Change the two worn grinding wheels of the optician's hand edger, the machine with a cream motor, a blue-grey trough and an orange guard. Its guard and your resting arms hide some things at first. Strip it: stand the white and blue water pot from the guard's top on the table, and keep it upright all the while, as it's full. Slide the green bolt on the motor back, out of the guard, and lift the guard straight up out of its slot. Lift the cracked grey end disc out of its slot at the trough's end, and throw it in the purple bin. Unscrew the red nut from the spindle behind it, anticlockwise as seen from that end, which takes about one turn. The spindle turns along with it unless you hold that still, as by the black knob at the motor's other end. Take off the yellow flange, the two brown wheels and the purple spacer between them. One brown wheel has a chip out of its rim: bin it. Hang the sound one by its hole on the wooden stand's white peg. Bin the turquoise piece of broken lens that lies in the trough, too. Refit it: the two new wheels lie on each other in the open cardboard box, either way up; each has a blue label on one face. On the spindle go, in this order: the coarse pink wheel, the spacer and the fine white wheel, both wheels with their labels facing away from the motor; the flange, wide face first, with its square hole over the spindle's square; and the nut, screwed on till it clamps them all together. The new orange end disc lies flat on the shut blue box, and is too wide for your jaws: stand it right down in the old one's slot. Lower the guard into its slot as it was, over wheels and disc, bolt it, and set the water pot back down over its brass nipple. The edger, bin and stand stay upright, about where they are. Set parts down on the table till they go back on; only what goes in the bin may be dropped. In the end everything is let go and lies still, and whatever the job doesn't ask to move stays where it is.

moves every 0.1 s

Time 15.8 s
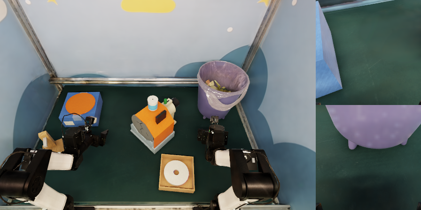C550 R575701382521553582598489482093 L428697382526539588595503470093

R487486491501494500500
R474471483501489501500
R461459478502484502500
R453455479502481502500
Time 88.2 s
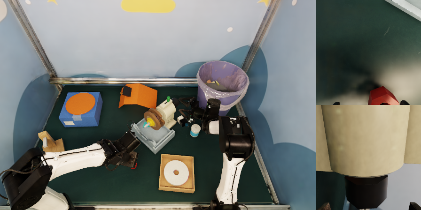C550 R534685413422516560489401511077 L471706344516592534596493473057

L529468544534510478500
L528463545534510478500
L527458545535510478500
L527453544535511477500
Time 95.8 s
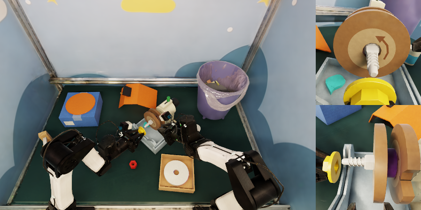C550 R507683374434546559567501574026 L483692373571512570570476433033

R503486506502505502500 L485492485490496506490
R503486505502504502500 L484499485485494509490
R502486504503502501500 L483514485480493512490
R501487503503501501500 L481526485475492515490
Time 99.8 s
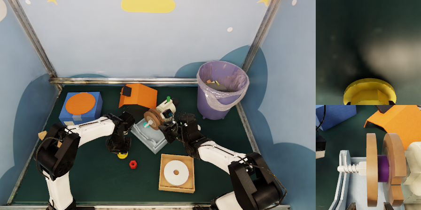C550 R508680375436544563570500571026 L459712354502600496600498491033

L494501495498500503490
L496501497
L498500498
hold
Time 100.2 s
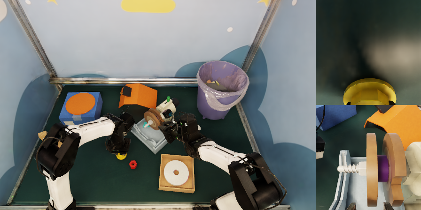C550 R508680375436544563570500571026 L458713353500600494600500491033

hold
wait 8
R494505507
R488509514 L501498501
R485511518 L501498501500500499514
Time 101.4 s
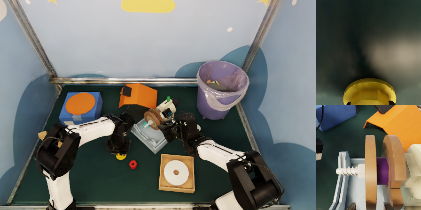C550 R506681377436544562570500572026 L458713353499600494600500491033

R484513518 L501497501500500499508
R487510514 L501496501500500499525
R489507513 L501494501500500499515
R493504511 L501482502501500499509
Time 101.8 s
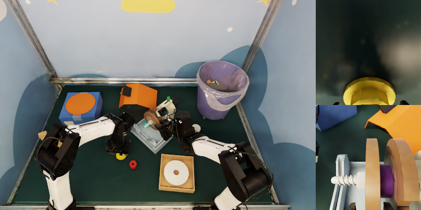C550 R503683380435545562569500573026 L458712353499600494600500491057

R495504508 L501471503
R498504506 L499464508500497499500
R498505505 L496460511500495499500
R498506504 L489462516500489498500
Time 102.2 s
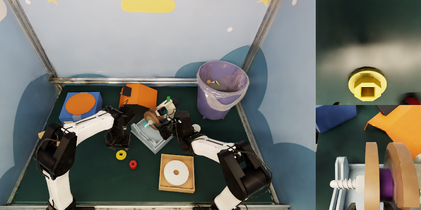C550 R502683381435544562569500572026 L458703358500600495600500495057

R498506504 L485467518498485498500
R498505503 L481466514498480497495
R499503503 L480465511498478496495
R500500502 L486477501497484497500
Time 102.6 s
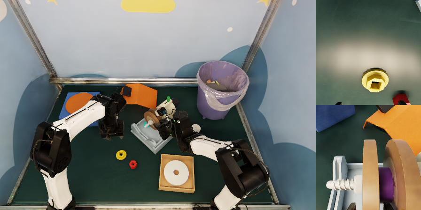C550 R502684382436544563570500572026 L452693365503600496599497514053

R500499501500500501475 L488472493499484496500
R500500500500500501475 L490464488502483495500
R500500500500499500489 L492463489504485495500
R500500500500500500489 L491457486506484494495
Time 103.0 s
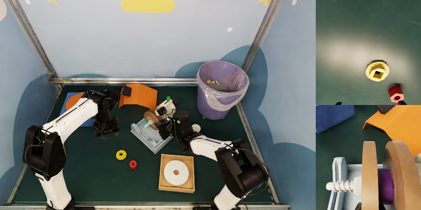C550 R502684382436544563570500571012 L448687363506600497596496528053

R500500500500500500489 L492458481506482493495
L494465482505485493500
R495500494 L496466476504483493500
R490500489 L499469470503482493500
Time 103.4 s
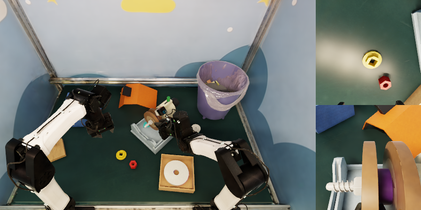C550 R502684382436544563571500571012 L446674359512599506589487544049

R489500488 L500478473501485494500
R481500479 L503477471501482493495
R473500470500497501490 L506477470500480493495
R467500463499496501490 L510481467497478492495
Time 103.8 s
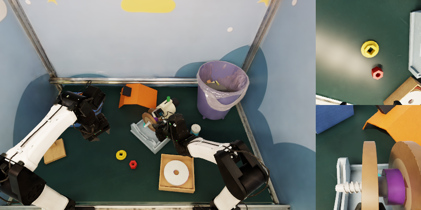C550 R499684380439544566573499569012 L445667353515598510580482558044

R467499462499496502490 L512483468495476492500
R477495468 L511492472490475493500
R489492476 L510498476487476494500
R490484475502502502490 L507503482485477495495
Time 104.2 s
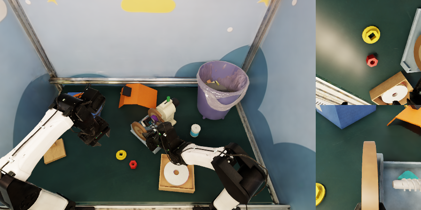C550 R487686367434546560568501574012 L448663345519598507561482578041

R488478470503500503490 L506505486485478496495
R490480474503500503490 L505505491488484497500
R487484473502498504490 L505506494488486498500
R485489473502497503490 L504505494488487498500
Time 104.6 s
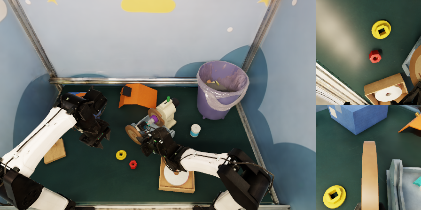C550 R480682359431543558565501576012 L449665342520598498547492588038

R482491471502495503490 L504505495488487498500
R478495470503492503490 L502503496491491498500
R477500473503490503490 L502500496495495498500
R478503476503490503490 L502498497497498498500
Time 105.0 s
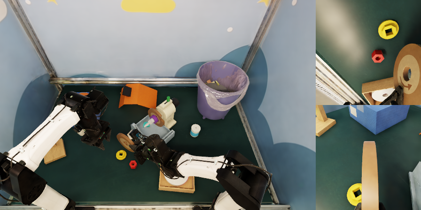C550 R473682349426543551557501582012 L450667342520598492539499592038

R479507475503490502490 L502497497
R483507474503491502490 L502497498
R485503475503492503490 L501498498
R488500479503494503490 L501499498
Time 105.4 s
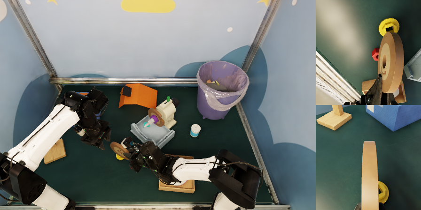C550 R467686342422543545551501586012 L450666341521597491539500592038

R490498484503495503490
R494497489503497503490
R495495493503496503490
R496493495503495504490
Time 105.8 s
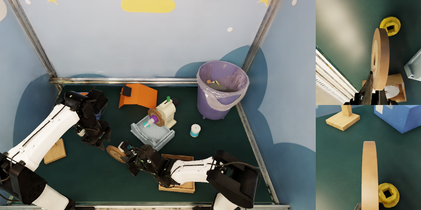C550 R465686338420542542547501588012 L450666341522597491538500592038

R495491495504494505490
R494489495504493506490
R494488495504493506490
R494489495504493505490
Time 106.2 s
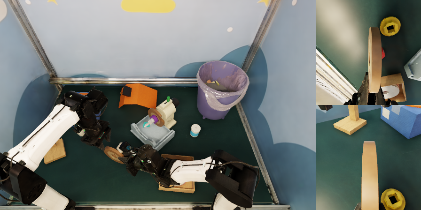C550 R462685337416538538542502591012 L450666341522597490538500592038

R496491495504494504490
R498492497504496503490
R499493499503497503490
R500493500503498503490
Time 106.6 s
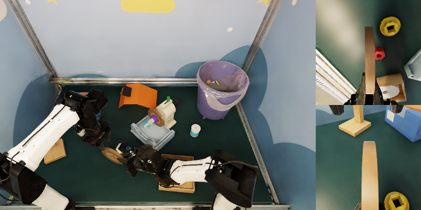C550 R461684336414537536539502592012 L450666341522597490538500592038

R500494500503499503490
R500494501503499502490
R501496501502499502490
R502498500
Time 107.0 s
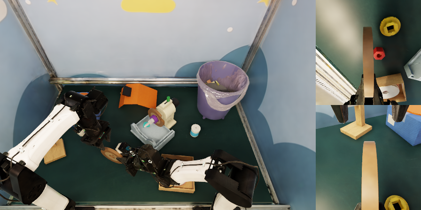C550 R461683336413535535538501592012 L450666341522597490538500592038

R502499500
hold
R500498500
R500498500
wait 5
L502510499
L504518498
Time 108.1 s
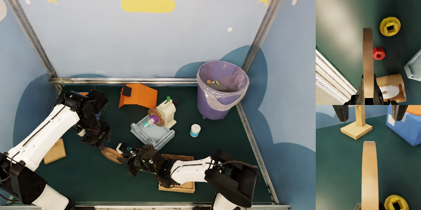C550 R461683336413535535538501593012 L450667341522597490538501592038

L505523497
L506520498
L507514500504500499500
L506510500504500498500
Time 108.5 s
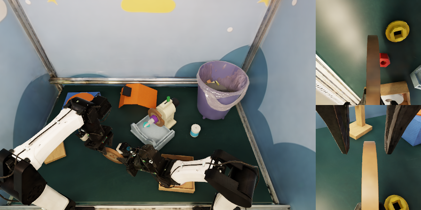C550 R461683336413535535538501593012 L451675340521597487538504593038

L505508500504500498500
L504505500504500498500
L504506499503501499500
L504506499503501499500
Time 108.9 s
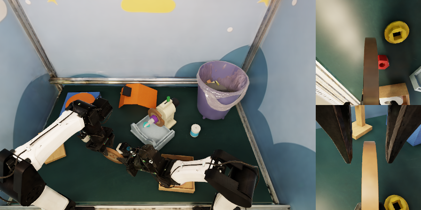C550 R461683336413535535538501593012 L452677340521597489537503593038

L504507498503501499500
L503505498
L503501499503500499500
L502499499503500499500
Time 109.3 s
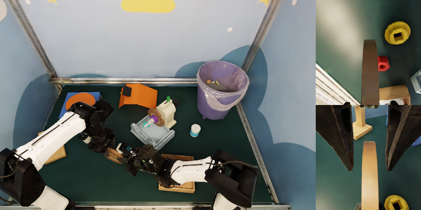C550 R461683336413534535538501593012 L452679340521597489537503593038

L502498498
L501498498
L501498498
L501499498
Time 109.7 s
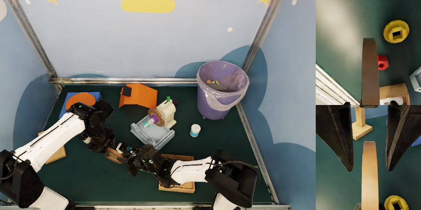C550 R461683336413534535538501593012 L453678340522597490537501593038

hold
L500501500500500500462
L499501501500500500462
L499500501500500500484
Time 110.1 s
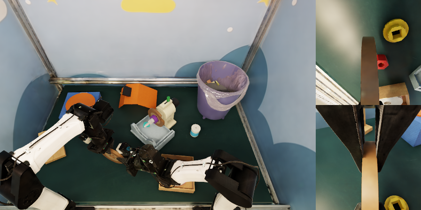C550 R461683336413534535537500593012 L453678340522597491537500593012

L499500500500501500489
L499500500500501500488
L499500500500501500488
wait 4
R500500500500500500525
R500500500500500500525
R500500500500500500520
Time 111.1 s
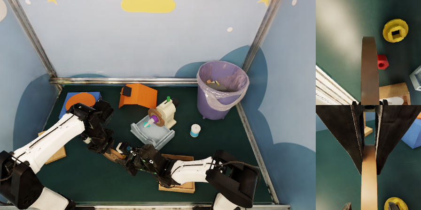C550 R461681336412533535538501593035 L453679340522597491539500592012

R501504500
R501506500
R501506500
R501506500
R501506500
R501506500
R514501495
R527496489
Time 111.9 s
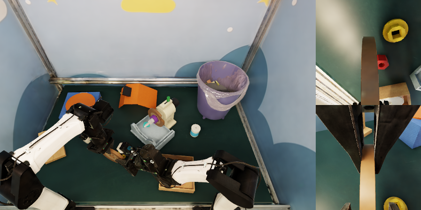C550 R463682335413533536538501592036 L453679340522597491539500592012

R526494489
R523488498499501497500 L485498498499494503490
R521491507496502494500 L470496498499488507490
R523497509495502491500 L464495497499486508490
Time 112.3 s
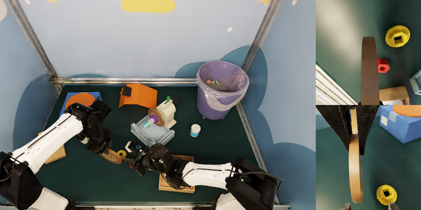C550 R472678336415536538542502591036 L449678339520598491534502594012

R522495517493503489500 L458494498501484509490
R520492523492503487500 L456495498501484510490
R518493524492503487500 L459497499500486510490
R520496523490503485500 L457497501501486511490
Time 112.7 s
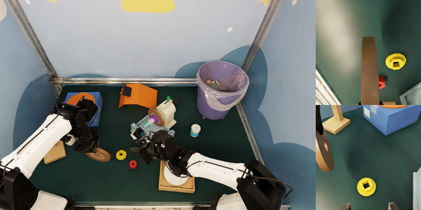C550 R478674346422546543549503587036 L436677340512599495518503598012

R522500521489502484500 L455498502501485511490
R521500520489502485500 L457498502502486511490
R522502521488502484500 L455498501502486512490
R523507520487502481500 L455497500502486512490
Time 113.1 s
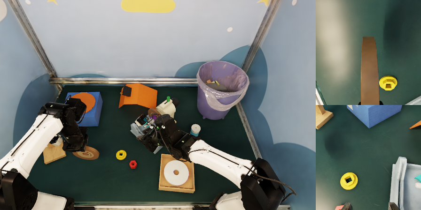C550 R484670355429555544555503584036 L425676341505600497505502600012

R520508516487501483500 L458497499502486511490
R522505517487502482495 L456496496502486512490
R524504518486502482495 L455495494502485513490
R521504515487502484500 L460495493501487512490
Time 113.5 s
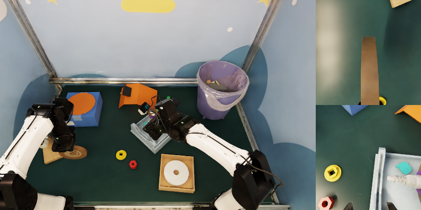C550 R491667366442570542561503579031 L410675341494600500488500599012

R524506517487503483500 L460496493500486513490
R526510518486503482500 L460497492499486513490
R524510519487503483500 L463497493499486513490
R525512520487503484500 L463499495497486513490
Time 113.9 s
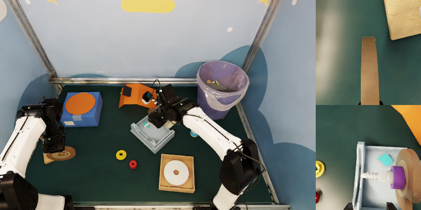C550 R497665376454580539566502575031 L400675339484599498474498597012

R523515515487502485500 L465500498496487513490
R521514515488501486500 L466501500495488512490
R517514508490501489500 L472501502496491510490
R514513504491500490500 L476499505497492510490
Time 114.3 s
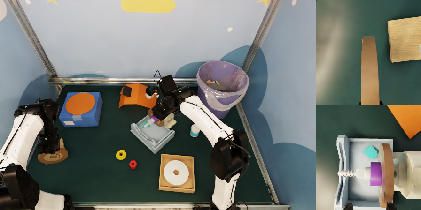C550 R503667383464587534569501572031 L392676338477597491464501593012

R511511502492499492500 L477498507498493509490
R508509504493499493500 L478498509498493509490
R508510504494500494500 L479499508498493508490
R508511502494500494500 L481498508498494508490
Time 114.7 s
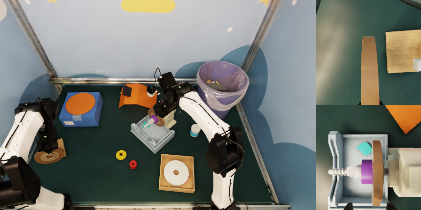C550 R505668386468589531570500571031 L388677340473595486459502591012

R507510501494499494500 L482497507499495508490
R506509502494499495500 L482497507499495508490
R506509503494499495500 L482498506499495507490
R505509500495499495500 L484497507499496507490
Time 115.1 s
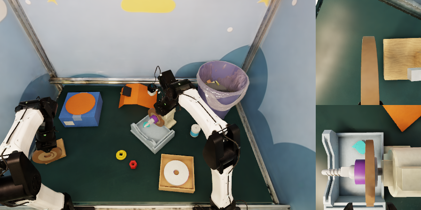C550 R506668388470591530571500571031 L385678341471594483456502590012

R504509498495499496500 L487497506499497506490
R503508495496499496500 L490496505500498505490
R502507496496498497500 L491496504501498504490
R501507497496498497500 L492496503500499504490
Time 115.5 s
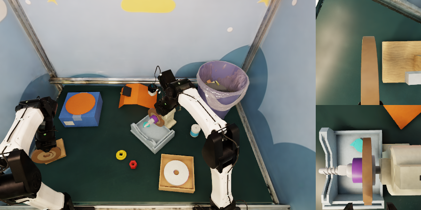C550 R507668388472591529571500570031 L385678341470594482454502589012

R501507497497498498500 L492496503500499504490
R501507497497499498500 L493497503500499504490
R501506496497499499500 L495498501
R501505497 L497499500
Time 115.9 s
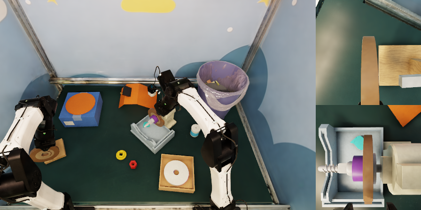C550 R507670388473593527570500571031 L383677342467593482454500589012

R500503499
hold
hold
R499498500
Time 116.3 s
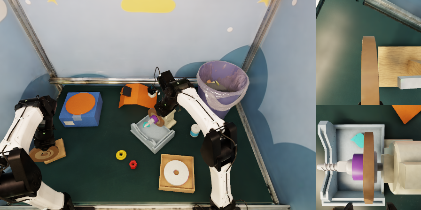C550 R507671387474593525570500571031 L382677342466592482453500589012

R499498501
R499498501
R499498500
R499498500
R499499500
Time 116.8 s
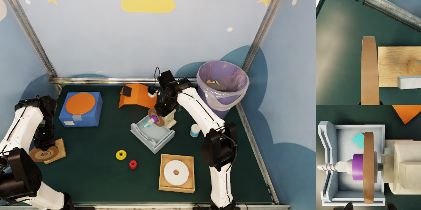C550 R507670387473593525570501571031 L382677342466592482453500589012

R499498501
hold
L498503507
L496506513
L494507517
L493507518
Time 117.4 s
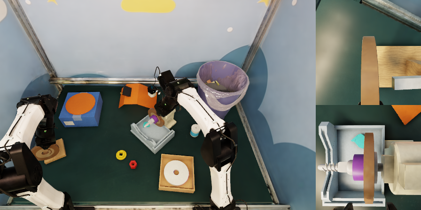C550 R507670387473593525570501572031 L382678345467592480453502588012

L492504518
L492503517
L491503519
L490503520
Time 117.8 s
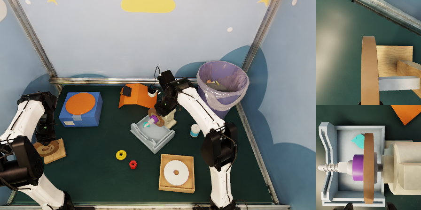C550 R507670388473593525570501572031 L379679350467592481452501588012

L492502516
L493502514501503500490
L493501512501503500490
L493502513
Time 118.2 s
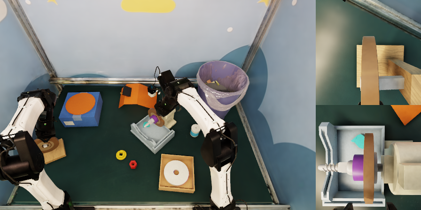C550 R507670388473593526570501572031 L377680354467592481452501588012

L494502512
L495504510
L495505510
L495506509
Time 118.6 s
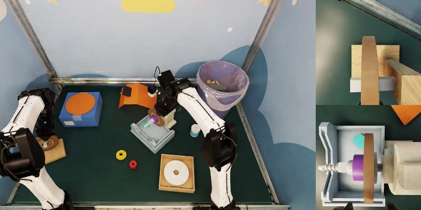C550 R507670388473593526570501572031 L376681356467593481452501588012

L495505509
L496503507
L497502506
L497501504
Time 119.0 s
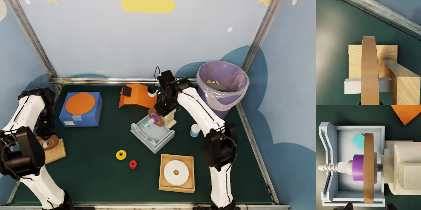C550 R507670388473593526570501572031 L376682357467593481452501588012

L498501504
L498501504
L498501504
L498501503
L498501502
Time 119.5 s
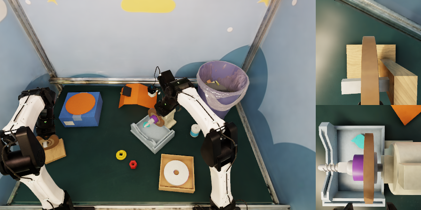C550 R507670388473593526570501572031 L375682358467593482454500589012

L499501501
hold
hold
hold
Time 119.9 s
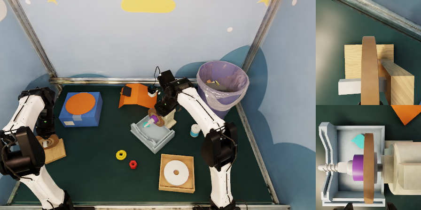C550 R507670388473593526570501572031 L375682359467593483454500589012

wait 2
L500500499500500500514
L500500499500500500514
L500501499500500500513
hold
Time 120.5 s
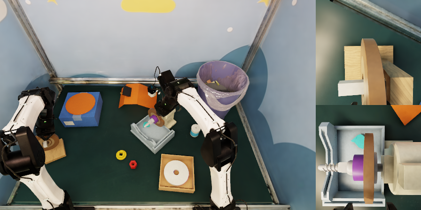C550 R507670388473593526570501572031 L374682359466592483454499589025

L502501499
L502501499
L508487502
L514472505
L521468508502504500500
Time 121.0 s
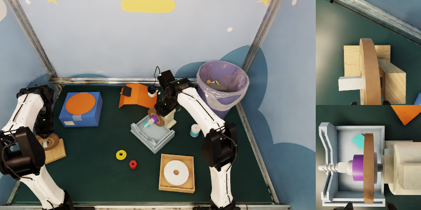C550 R507670388473593526570501572031 L375677360465592485455497589025

L527472507503508501500
L532487502503513503500
L531491502507516505500
L530492503512519507505
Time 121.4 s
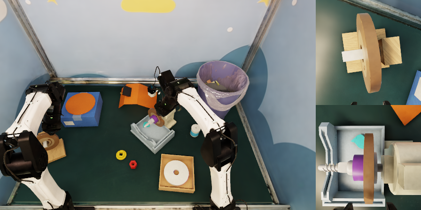C550 R507670388473593526570501572031 L385675361461592492467494594026

L528493509515521508505
L528495514516522508500
L527496518516522508500
L528497519516522508500
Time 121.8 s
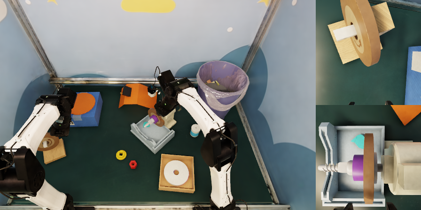C550 R507670388473593526570501572031 L394675362456589512490482598029

L527497519517522509500
L528496518518522509506
L529495519518522509506
L529494520518522509505
